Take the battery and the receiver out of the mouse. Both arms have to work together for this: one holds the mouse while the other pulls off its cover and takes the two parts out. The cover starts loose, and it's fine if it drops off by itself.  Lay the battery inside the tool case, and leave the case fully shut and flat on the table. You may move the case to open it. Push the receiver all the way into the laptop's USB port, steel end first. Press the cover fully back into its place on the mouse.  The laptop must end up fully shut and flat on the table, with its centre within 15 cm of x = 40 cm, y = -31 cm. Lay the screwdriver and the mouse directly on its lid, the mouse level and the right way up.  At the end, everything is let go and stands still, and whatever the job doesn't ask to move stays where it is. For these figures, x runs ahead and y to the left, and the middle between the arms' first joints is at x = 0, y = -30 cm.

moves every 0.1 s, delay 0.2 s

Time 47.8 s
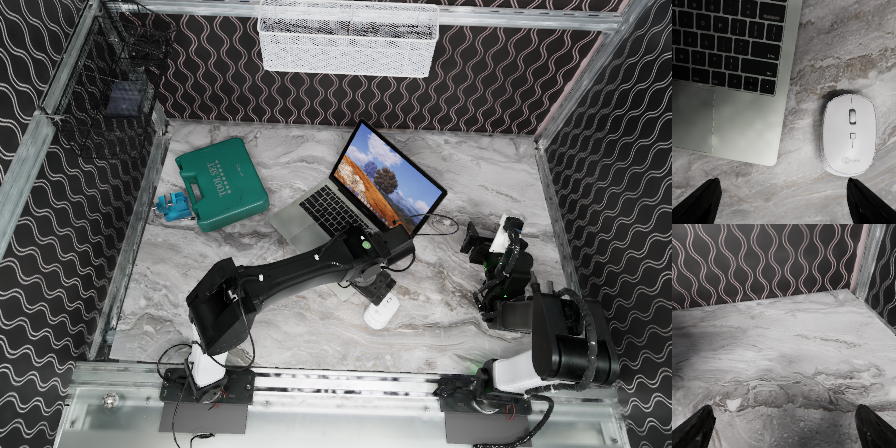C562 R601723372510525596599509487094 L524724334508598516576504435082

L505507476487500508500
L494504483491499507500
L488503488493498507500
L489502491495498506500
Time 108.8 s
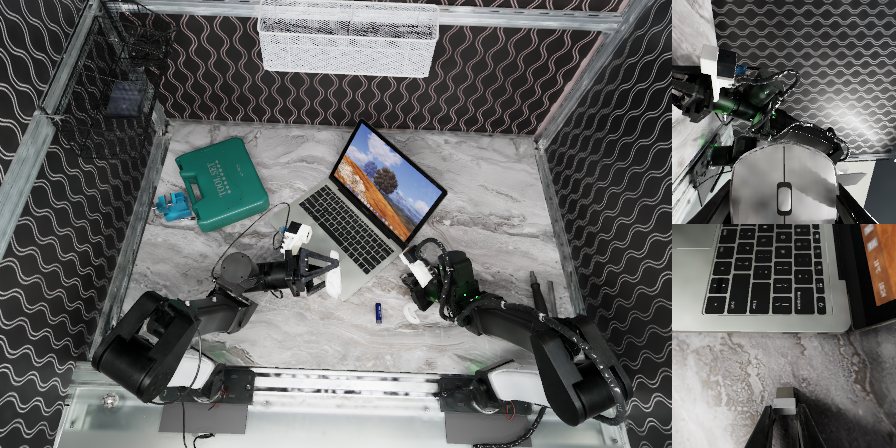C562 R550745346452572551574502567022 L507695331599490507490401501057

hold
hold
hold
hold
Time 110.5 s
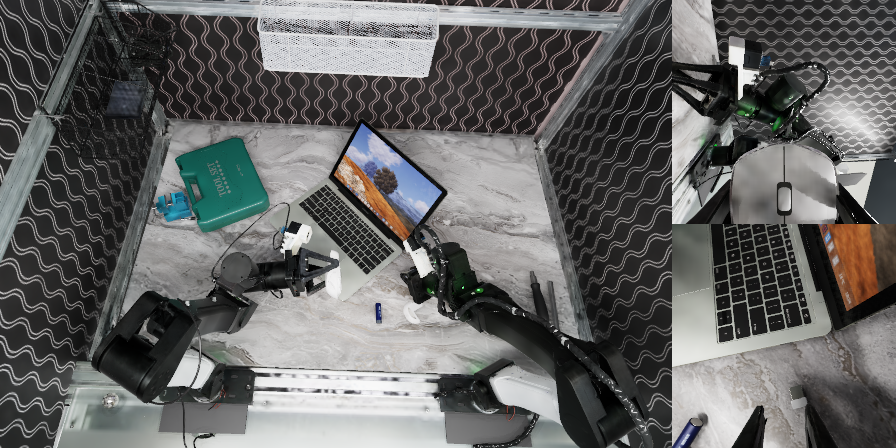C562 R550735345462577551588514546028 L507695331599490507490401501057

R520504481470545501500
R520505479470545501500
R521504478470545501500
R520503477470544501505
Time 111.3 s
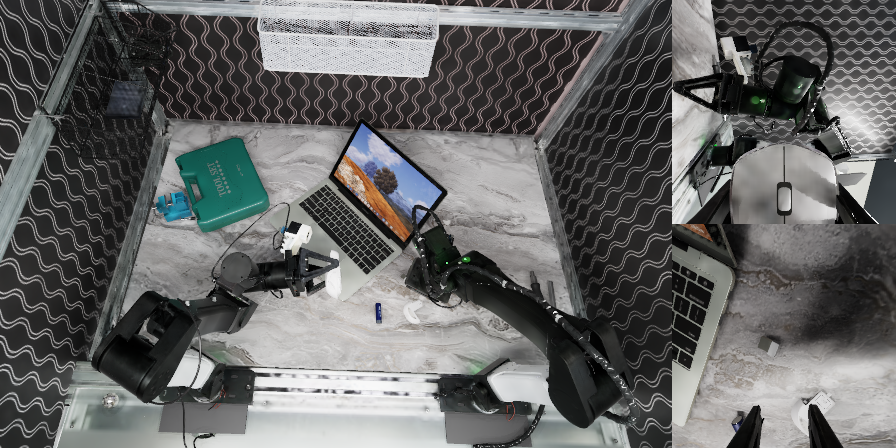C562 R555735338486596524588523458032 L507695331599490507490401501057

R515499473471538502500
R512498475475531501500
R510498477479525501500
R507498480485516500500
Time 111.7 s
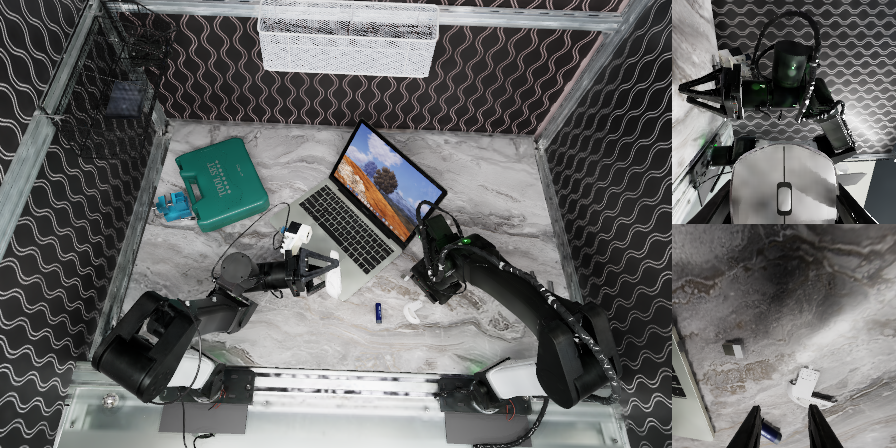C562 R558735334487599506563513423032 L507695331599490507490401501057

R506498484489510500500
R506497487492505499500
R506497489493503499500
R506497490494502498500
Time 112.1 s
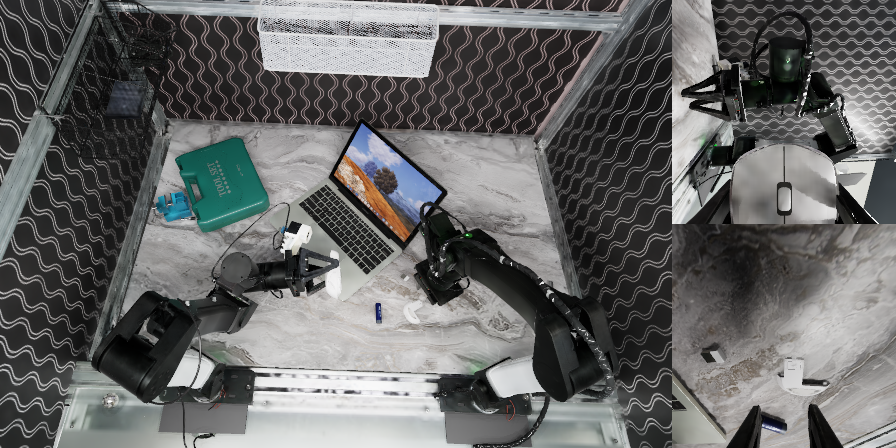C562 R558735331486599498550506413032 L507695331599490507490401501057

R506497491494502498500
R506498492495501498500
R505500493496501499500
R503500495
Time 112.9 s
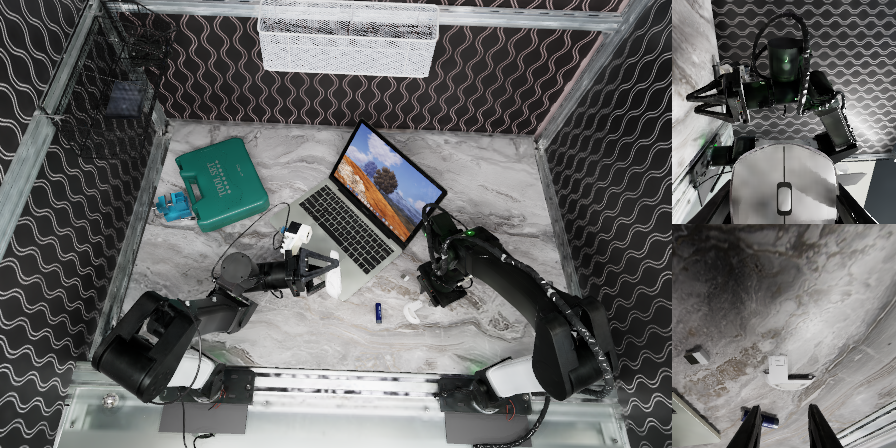C562 R560734329487599492547500412032 L507695331599490507490401501057

hold
R496514502501498500500
R492527502
R491535502
R491536502
R492526504502499501500
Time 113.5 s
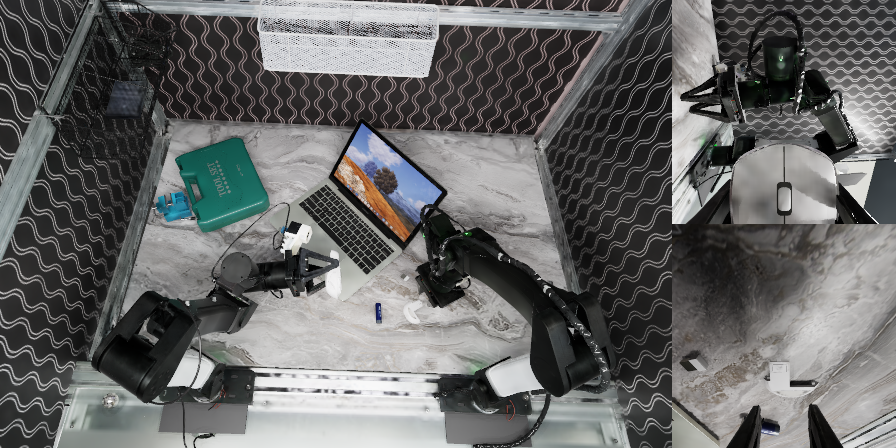C562 R560738329487599491548499412032 L507695331599490507490401501057

R493520505503499502500
R494515504503499502500
R496513501
R496509500
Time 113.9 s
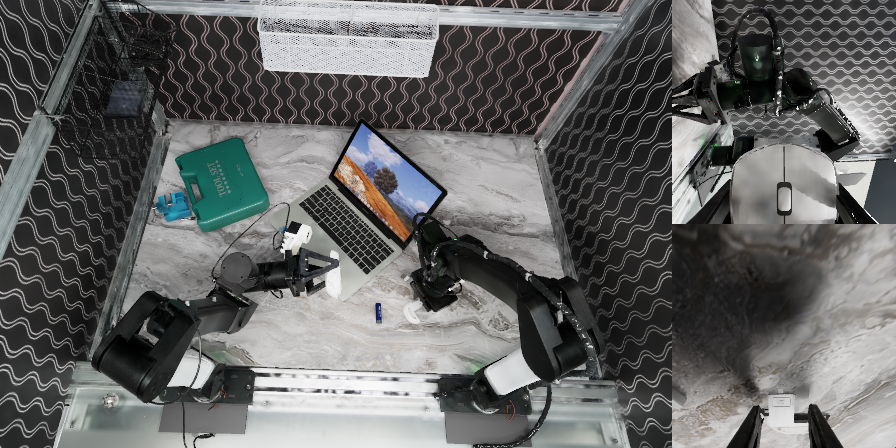C562 R558746329487599491548498412032 L507695331599490507490401501057

R497507499
R498505499
R498505498
R499505497
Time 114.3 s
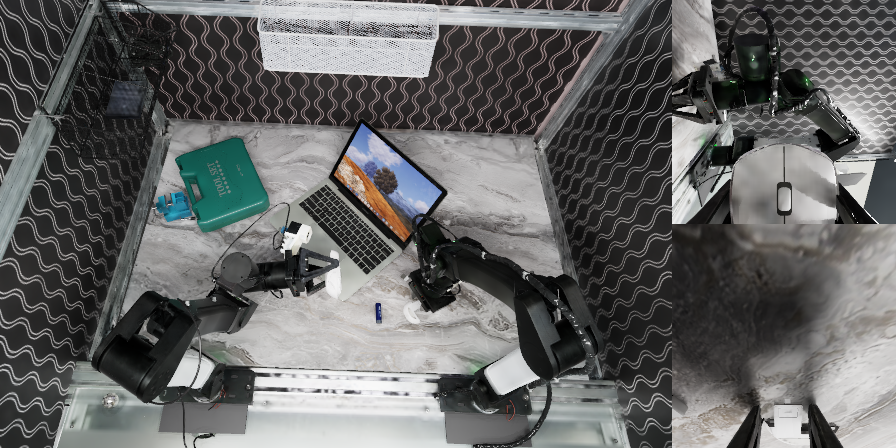C562 R558747330486599493548500412032 L507695331599490507490401501057

R499505497
R499504497
R499503498
R499503498
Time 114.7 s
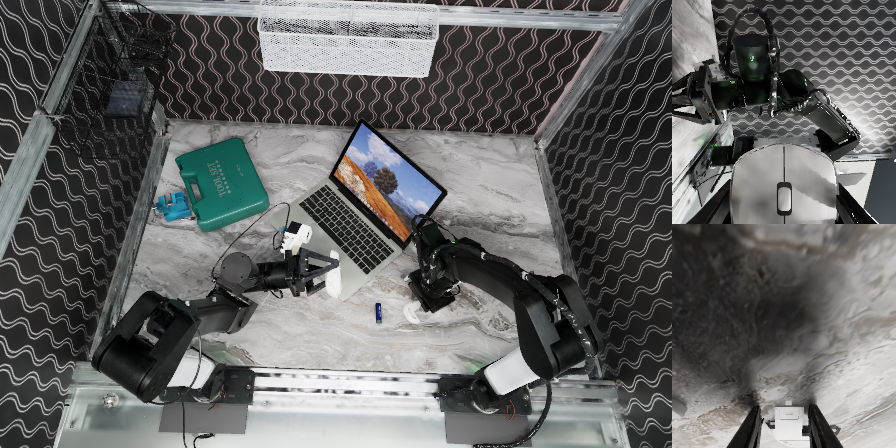C562 R557748330486599493549500413032 L507695331599490507490401501057

R499503498500500499495
R499503498500500499495
R500503498500499499490
R501503498499500500490
R501503498499500500490
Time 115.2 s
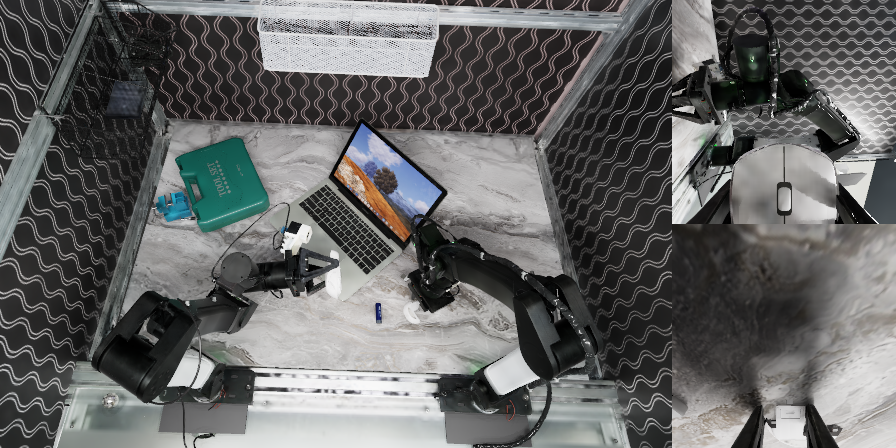C562 R557748330486599493549501413027 L507695331599490507490401501057

R501503498499500500490
R501503498500500499491
R501503498500500499492
R501503498500500499495
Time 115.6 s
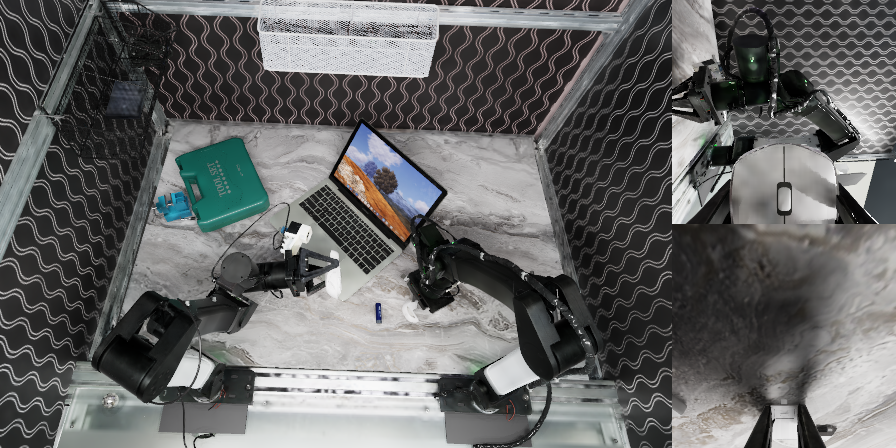C562 R557748330486599493549501413017 L507695331599490507490401501057

R501503498499500500495
R501490498500499500505
R500477498
R491460498505493509500
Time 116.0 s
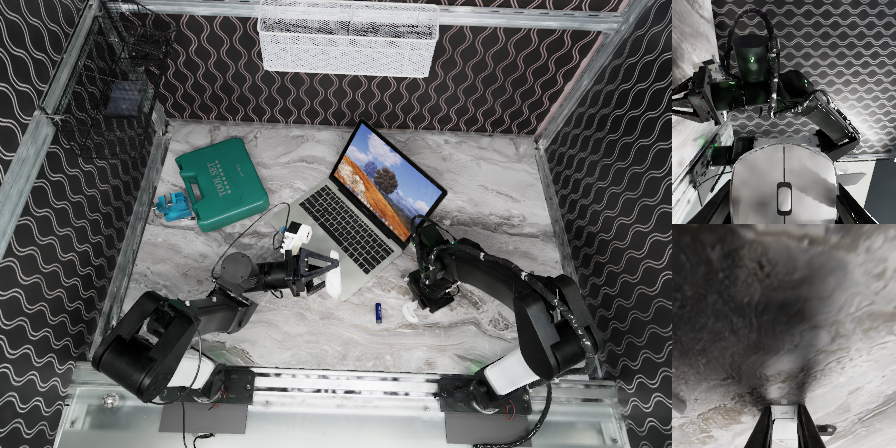C562 R557748330486599493548501412017 L507695331599490507490401501057

R481445500511487519500
R471437502518480531500
R465437501521475537500
R461441499522472540500
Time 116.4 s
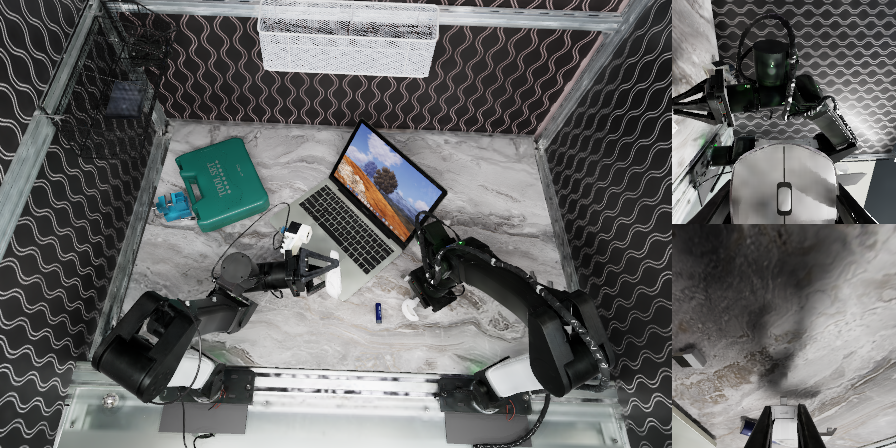C562 R554739329477597498553510416017 L507695331599490507490401501057

R458443499523470542500
R455443499524469543500
R453440501527469545500
R451436501529469547500
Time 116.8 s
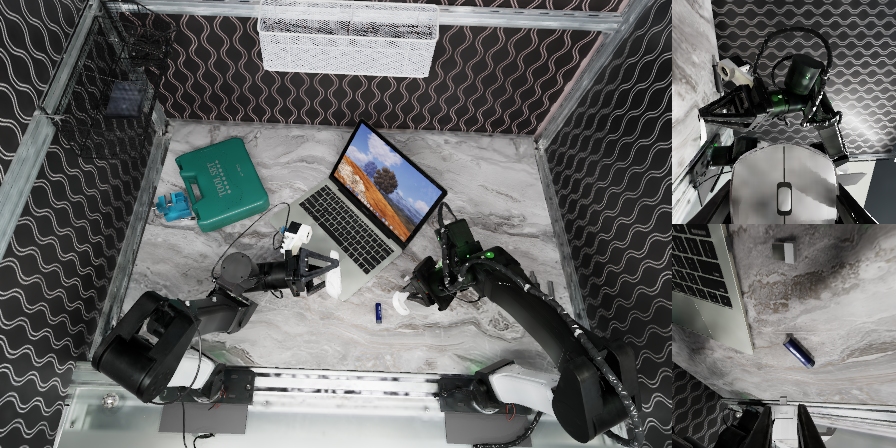C562 R544723328443582506560546435017 L507695331599490507490401501057

R451433500530470548500
R450429501531470550500
R450427500533470550500
R455436498529474543500
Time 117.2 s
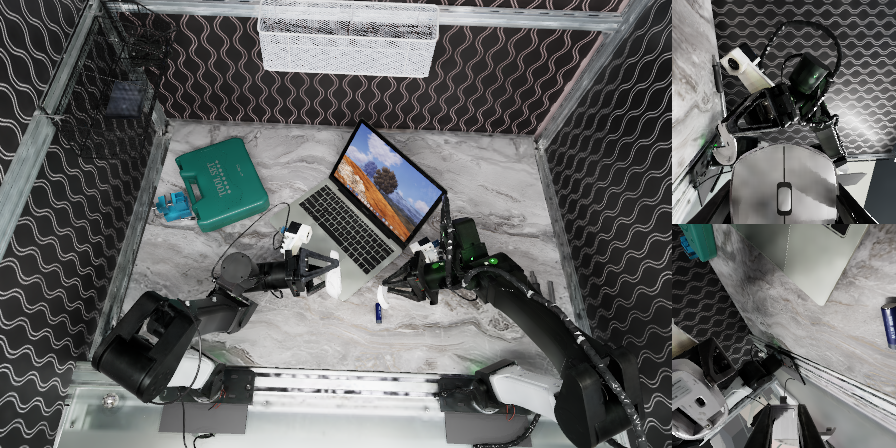C562 R531710329415552501548579461017 L507695331599490507490401501057

R462445497525479535500
R472456497519486525500
R479465498515492517500
R486474498511495511500
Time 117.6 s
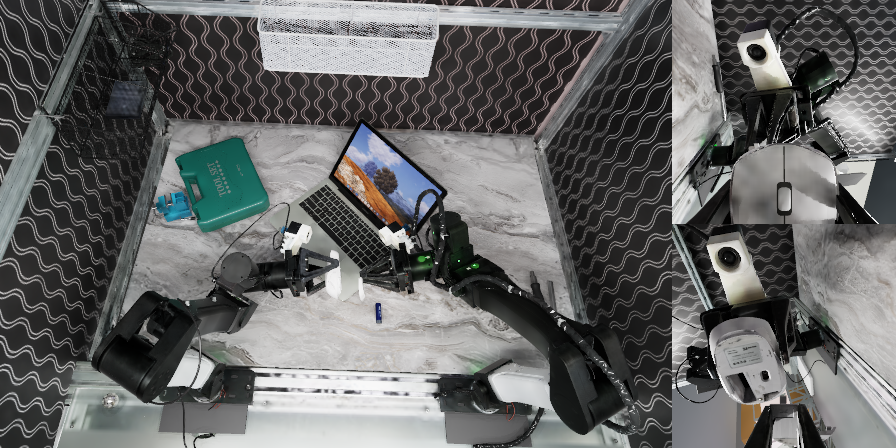C562 R517699329403520489522597486017 L507695331599490507490401501057

R489480498509497508500
R494485500507499506500
R496487501507499505500
R499488502506500504500
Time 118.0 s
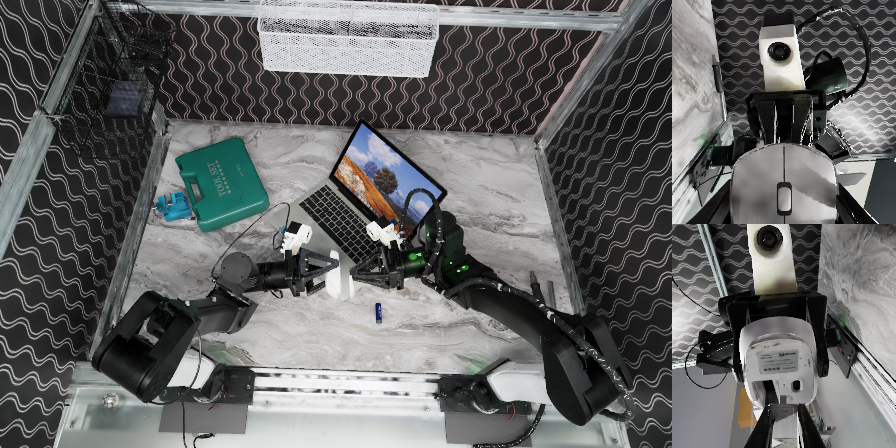C562 R512695328402513484514599493017 L507695331599490507490401501057

R499489502506500504500
R499489502506500503500
R499489502506500504500
R499490502505500503500
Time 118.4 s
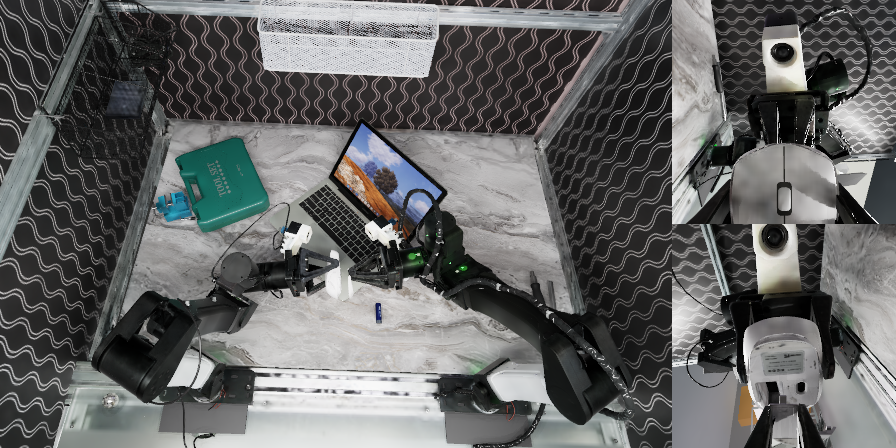C562 R512694328402512484513599494017 L507695331599490507490401501057

R499491501505500503500
R500494501503500502500
R500495500
R500496500
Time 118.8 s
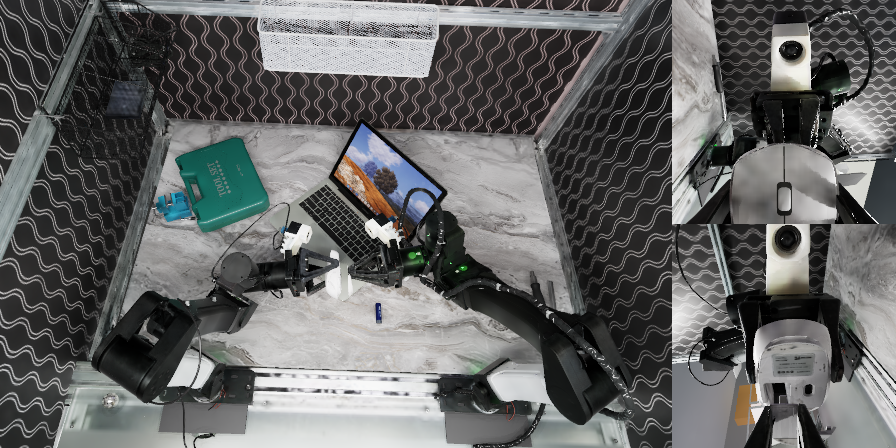C562 R512693328402511485511599497017 L507695331599490507490401501057

R500497500
R500498500
R500498500
R500498500
R500498500
R500498500
R500498500
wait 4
R499499499
R498500498
R497500498
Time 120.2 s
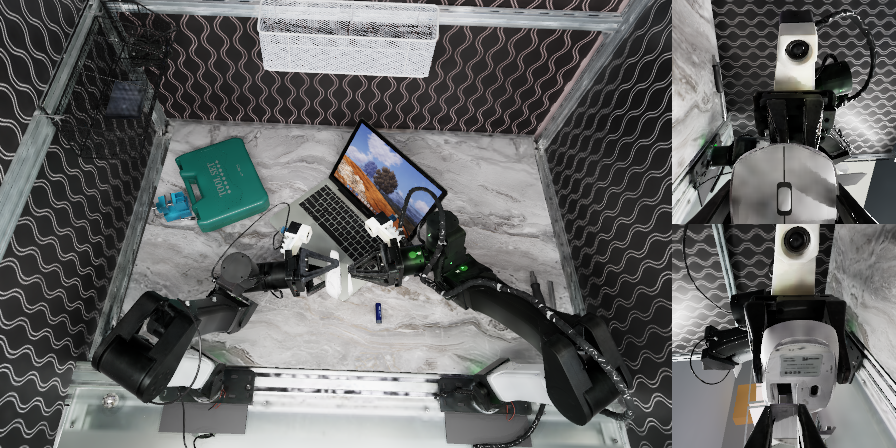C562 R512692328402510485510599498017 L507695331599490507490401501057

R497501498
R497501499
R496501499501501500500
R497502500
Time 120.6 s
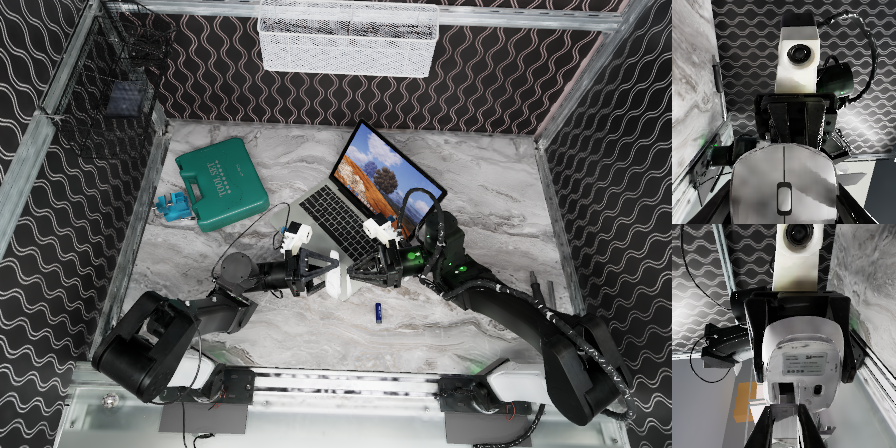C562 R511692327402510483510599498017 L507695331599490507490401501057

R498502501
R500503502
R500503502
R500503502
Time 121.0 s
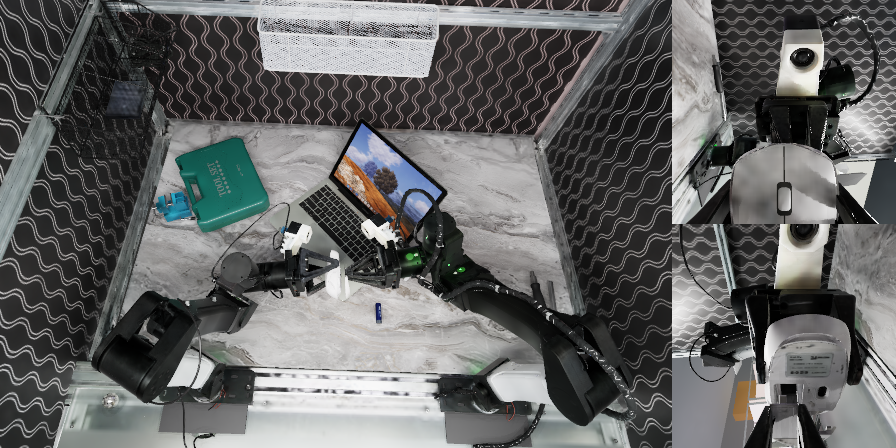C562 R510691327402510483510600499017 L507695331599490507490401501057

R500503502
R500503502
R500503501
R500503500
R500503500
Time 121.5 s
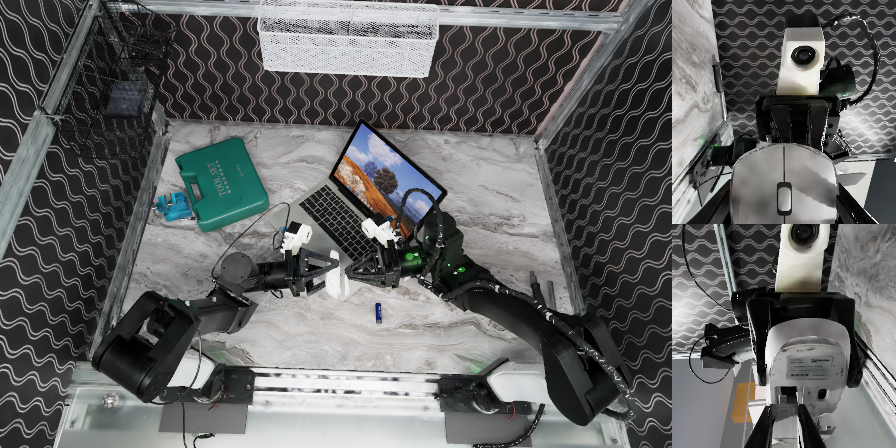C562 R510691327402510484510600500017 L507695331599490507490401501057

R500503499
R500503499
R501503499
R501503499
R500502499
hold
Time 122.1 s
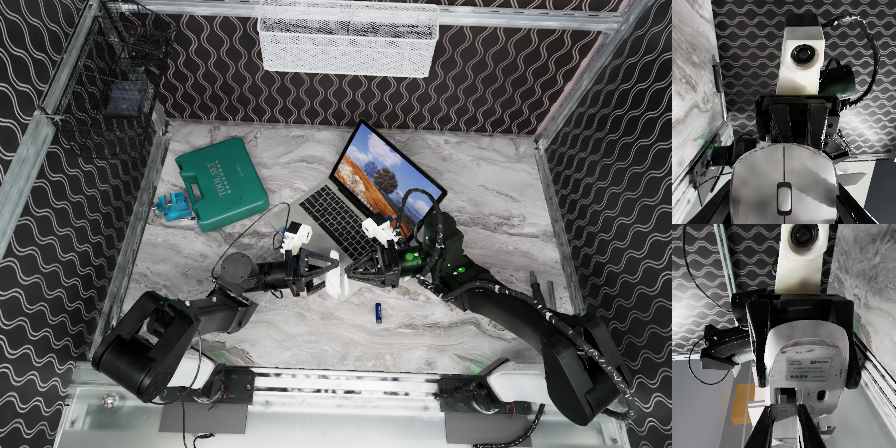C562 R510692327402510485510600500017 L507695331599490507490401501057

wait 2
R499501500
R498501499
R497501499
R496502500
R496502501
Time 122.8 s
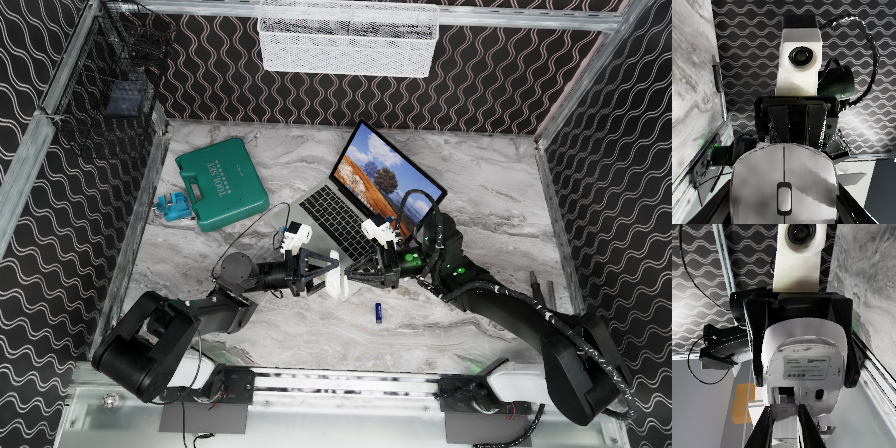C562 R510692327402510484510599499017 L507695331599490507490401501057

R495503502
R496503502
R496504502
R496504502
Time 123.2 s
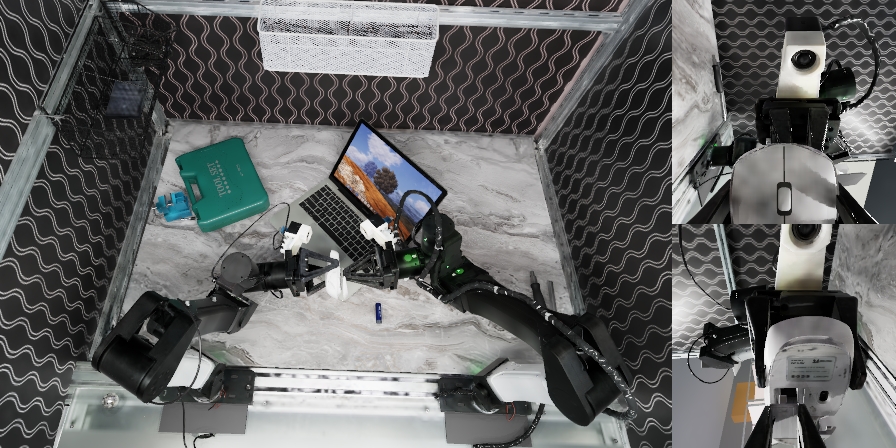C562 R509691327402509484510600500017 L507695331599490507490401501057

R496504501
R496504501
R496504501
R496503500
R497502500
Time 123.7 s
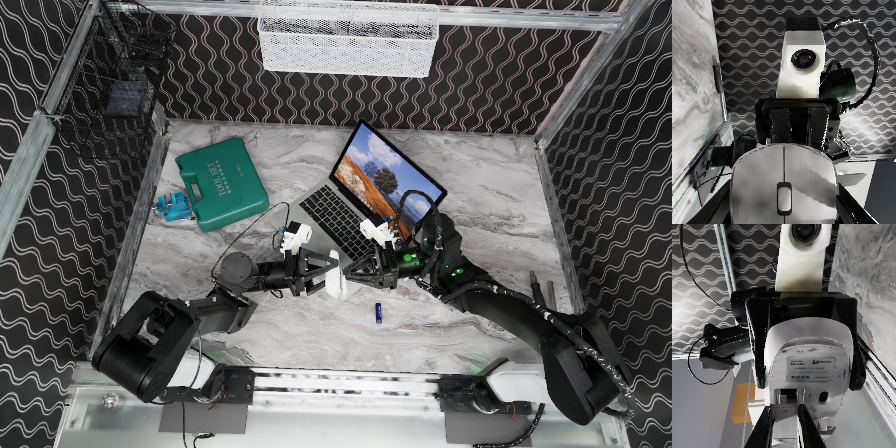C562 R509692327402510484510600500017 L507695331599490507490401500057

R497501499 L501500499
R497501499 L501500499
R500501499 L501500498
R503500500 L501500499
R505500500 L502500499
R507500501 L502500498
R508500501 L501500499
R509500500
R508499500
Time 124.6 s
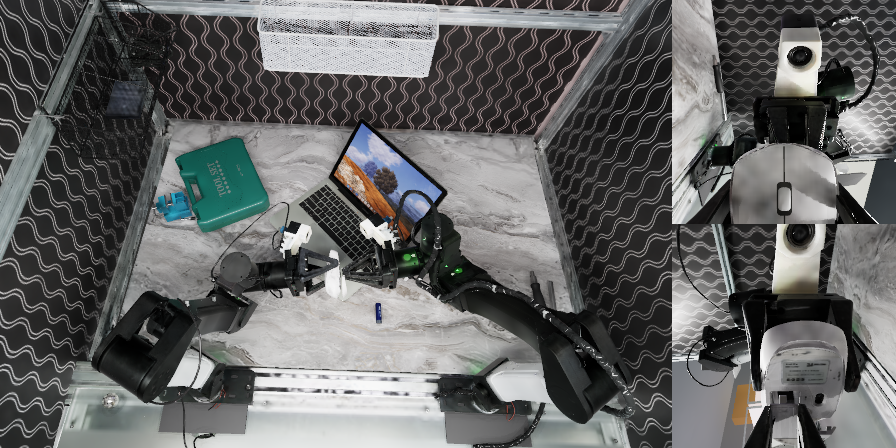C562 R509692327402510485510599499017 L507695331599490506490401500057

R508499500
R507498499
R507498499
R507498499
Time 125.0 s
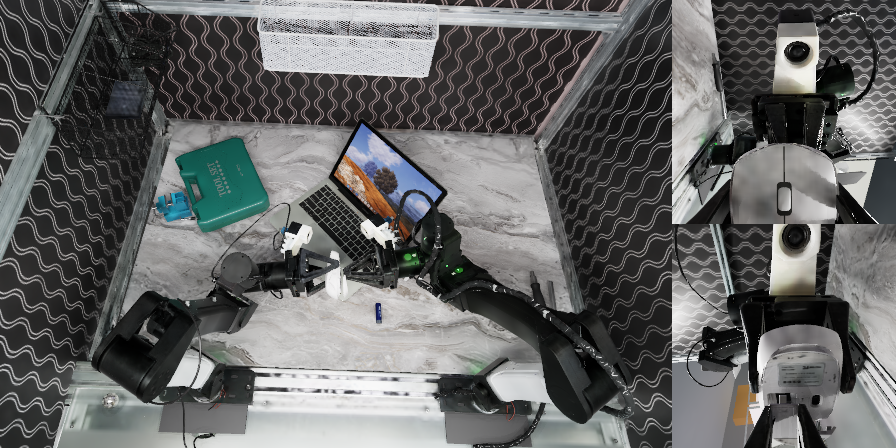C562 R509693328402510485511599498017 L507695330599490506490401501057

R506498499
R505498498
R503498498
R502499498
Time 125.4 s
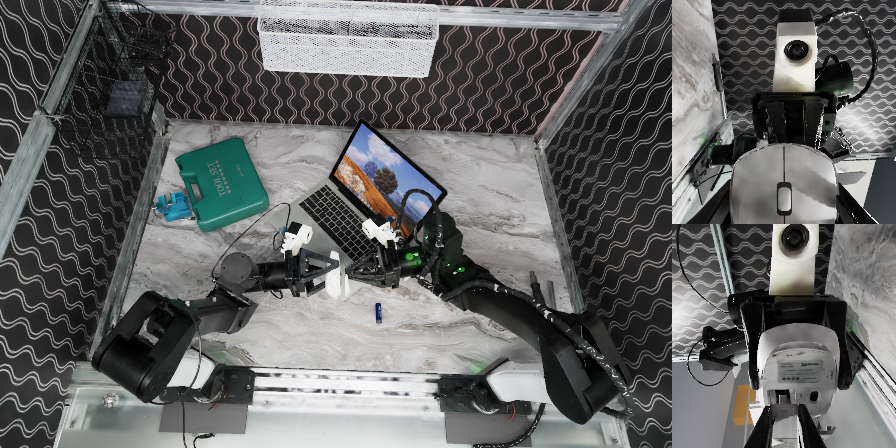C562 R510693328402510485511599498018 L507695330599490506490401501057

hold
hold
hold
hold
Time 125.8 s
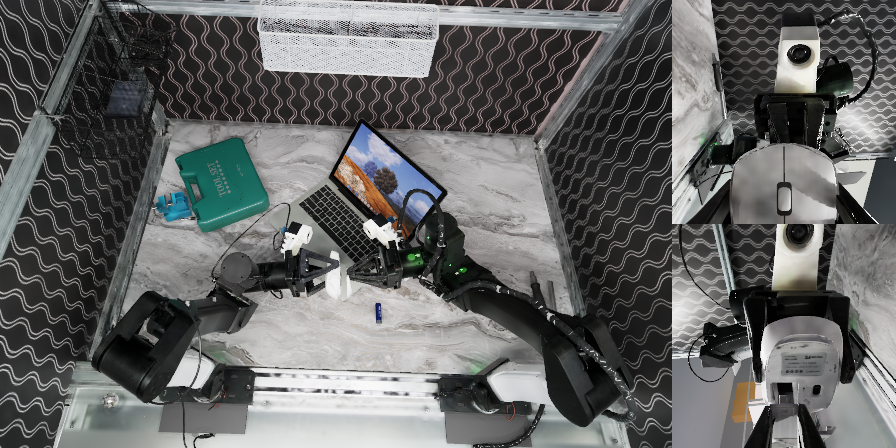C562 R511692327402510484510599499018 L507695330599490506490401501057

R499500500
R498500500
R497500500
R496500499499501500500
R496500500
R497500501
R497499502
R497499502
R497499502
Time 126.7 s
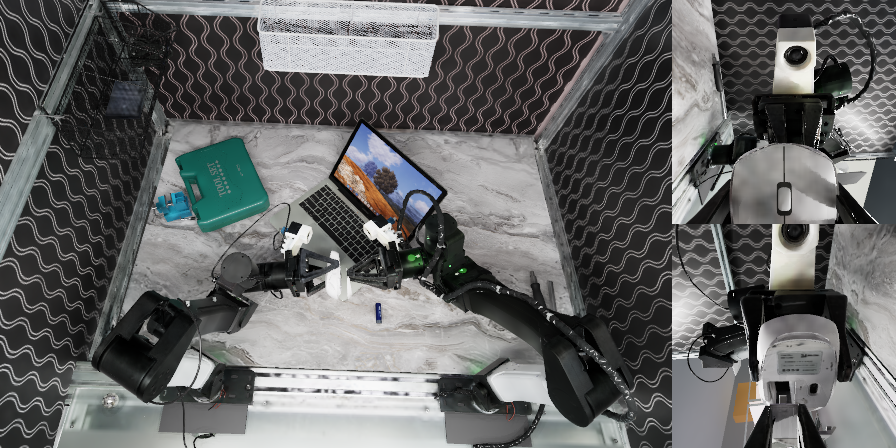C562 R511693327402510484510599498018 L507695330599490506490401500057

R497499501
R498500501
hold
hold
